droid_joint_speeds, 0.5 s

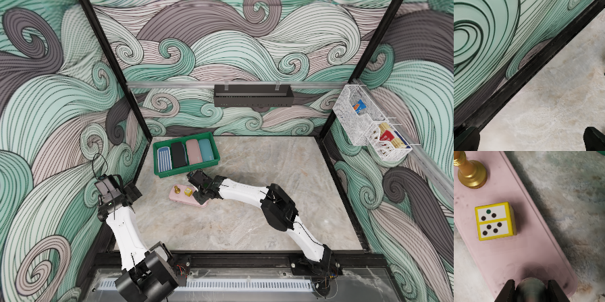R joints 60 135 111 -36 6 12, 297 187 59, 33 37 -87, 74 -68 -1, 27. L joints 40 56 47 -39 -4 -4, 211 496 186, 46 48 -75, 71 -70 -1, 93. Camera -128 50 895, 65 1 -76, 1 -100 -1

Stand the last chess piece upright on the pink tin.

[0.00, 0.00, -0.02, 0.02, 0.01, 0.00, 1.00, 0.00, 0.00, 0.00, 0.00, 0.00, 0.00, 0.00]
